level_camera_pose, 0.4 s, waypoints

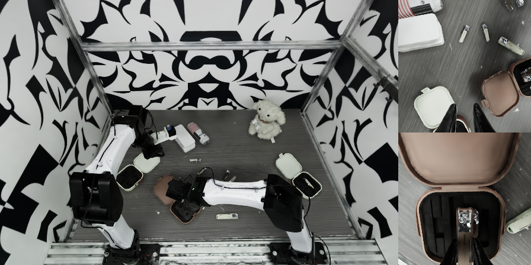R -38 845 286, -16 97 16, 69 0 72, 17. L -153 713 466, 40 90 17, 40 -1 -91, 18. Camera 885, 1 78 63, 100 -1 0
R490711321484597516569500572017 L462678367540590517540499409018

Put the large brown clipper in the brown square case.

R489709321482597518569500572000 L462678367540590517540499409017
